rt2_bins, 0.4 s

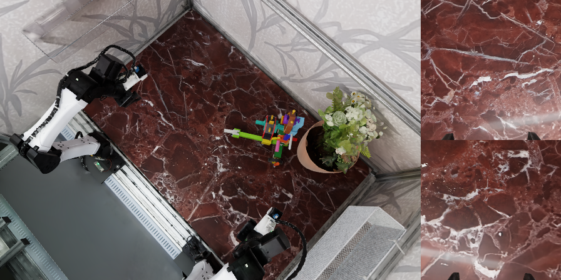R 231 -325 215, 41 7 -91, 16 -99 0, 46. L 250 321 212, 42 -6 -90, -16 -99 -1, 53. Camera 179 -152 1166, 15 15 -98, 71 -70 0

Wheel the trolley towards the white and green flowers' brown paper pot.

0 128 128 128 128 128 128 131 125 132 128 128 128 128 108
